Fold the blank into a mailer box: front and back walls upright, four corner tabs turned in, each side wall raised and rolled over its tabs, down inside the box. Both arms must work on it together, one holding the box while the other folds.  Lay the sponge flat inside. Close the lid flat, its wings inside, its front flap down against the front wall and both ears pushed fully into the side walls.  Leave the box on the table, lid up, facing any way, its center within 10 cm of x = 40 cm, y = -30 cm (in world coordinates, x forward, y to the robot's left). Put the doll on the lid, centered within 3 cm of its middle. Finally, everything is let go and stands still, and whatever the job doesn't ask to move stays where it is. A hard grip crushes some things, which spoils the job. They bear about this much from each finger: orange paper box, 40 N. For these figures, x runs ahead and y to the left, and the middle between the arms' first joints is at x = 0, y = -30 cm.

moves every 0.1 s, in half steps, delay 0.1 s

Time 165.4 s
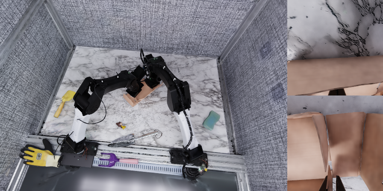C562 R512725386502600499580499561010 L487729378518596519563474573000

R498498499505498504500 L455592439472500528500
R498498499508496507500 L452592440472500528500
R497494501511494511500 L452592440472500528500
R494474510520494514500 L453592439472500528500
R490466515521494517500 L455592439470500527500
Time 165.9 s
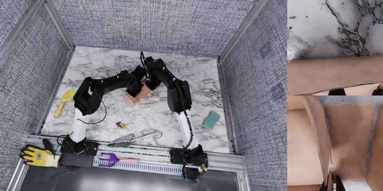C562 R513729384502600498579500562010 L487729378518596519563474573000

R489464517522494520500 L452592440470500527500
R488464519522494520500 L455592439472500528500
R491464518524494520500 L453592439472500528500
R488462519524494520500 L455592439470500527500
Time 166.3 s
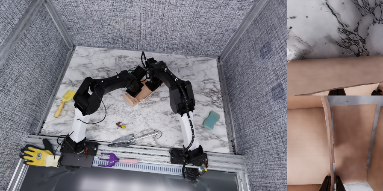C562 R513729384497600504577500564010 L487729378518596519563474573000

R487460521524494520500 L453592439470500527500
R487460521524494520500 L455592439472500528500
R488462519524492520500 L455592439472500528500
R488462519524492520500 L455592439470500527500
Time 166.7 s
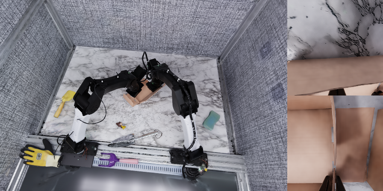C562 R513728384491599509575501566010 L487729378518596519563474573000

R488460519524492520500 L452592440472500528500
R488460519521496517500 L453592439472500528500
R491462518518496514500 L455592439470500527500
R491464518515498510500 L454592441470500527500
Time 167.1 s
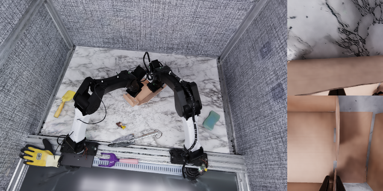C562 R512728384485598514573501568010 L487729378518596519563474573000

R492466514512498509500 L454592441472500528500
R494466510510500508500 L455592439472500528500
R494466510510500508500 L453592439470500527500
R494470509510500508500 L454592441470500527500
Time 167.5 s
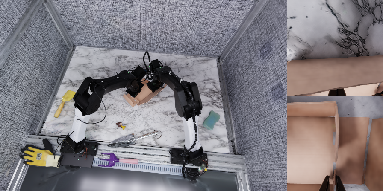C562 R512727385484597516573501569010 L487729378518596519563474573000

R497478507507500505500 L455592439472500528500
R499494504 L453592439472500528500
R500504500 L453592439470500527500
R501506498 L453592439470500527500
